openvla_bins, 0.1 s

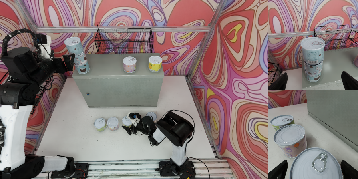R -46 214 891, -81 -19 55, 53 -65 54, 92. L -315 -150 574, 15 -66 74, 99 12 -10, 93. Camera 880, -1 -63 -78

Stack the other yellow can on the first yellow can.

128 130 130 128 128 128 254 128 128 128 128 128 128 254
